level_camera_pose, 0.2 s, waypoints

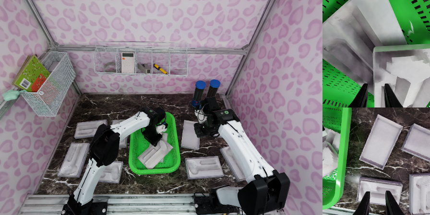R 201 668 400, -7 95 32, 98 -1 22, 22. L -36 827 421, 9 99 -12, 71 -15 -69, 25. Camera 876, 1 77 64, 100 -1 0
R550667350493595532598499522022 L491707355509599488571485431025

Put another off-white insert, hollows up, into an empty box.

R550667350493595532597499522023 L491707355509599489571486431000
